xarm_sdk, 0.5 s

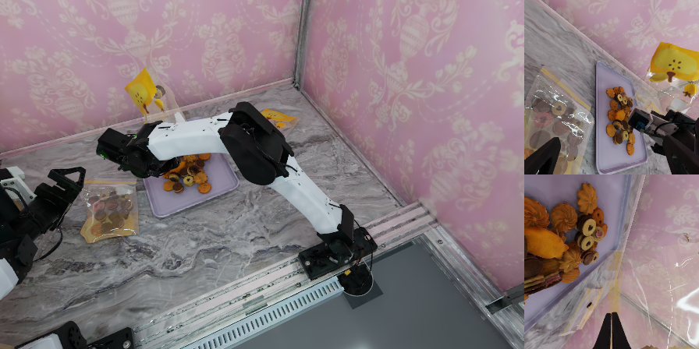R 424 5 143, 78 -37 -51, 59 13 80, 3. L 331 240 188, 84 -40 -36, -2 -69 72, 94. Camera -200 -9 712, 58 -25 -78, -40 -92 -1
right.set_servo_cartesian([424.0, 4.7, 143.1, 122.7, 18.3, 76.0])
right.set_gripper_position(23)
left.set_servo_cartesian([331.0, 239.6, 188.0, 116.4, -36.0, 48.1])
left.set_gripper_position(842)

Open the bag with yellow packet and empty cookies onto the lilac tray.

right.set_servo_cartesian([422.6, -14.7, 147.6, 134.4, -4.7, 63.3])
right.set_gripper_position(0)
left.set_servo_cartesian([385.6, 131.4, 157.6, 112.3, -14.0, 41.9])
left.set_gripper_position(0)
